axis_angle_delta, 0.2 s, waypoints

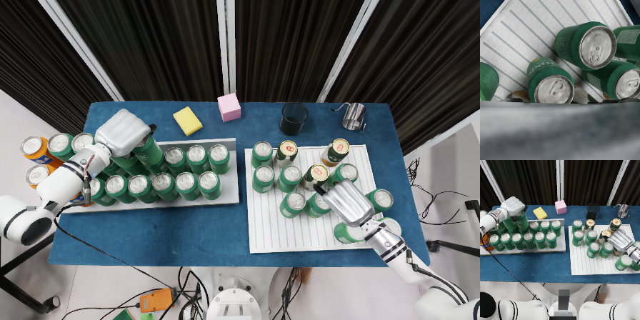R 369 -261 162, 19 20 -96, 66 70 27, 85, tips -28 78 137, -35 147 143, -42 84 99, -60 84 95, -65 80 62. L 492 251 248, 10 -8 -99, 77 -62 13, 62, tips 18 84 133, 32 136 144, 34 83 89, 46 79 72, 62 74 65. Camera 198 -12 861, 38 0 -93, 1 -100 0

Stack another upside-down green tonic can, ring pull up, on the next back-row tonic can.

right position: 0.0 0.0 -1.5; gripper: 9.2; index: 0.0 0.0 0.0; ring: 0.0 0.0 0.0
left position: 0.1 0.1 0.1; rotation: -0.53 -0.85 0.08 0.6; gripper: 8.3; thumb: 0.1 -0.3 0.2; index: 0.0 0.7 0.0
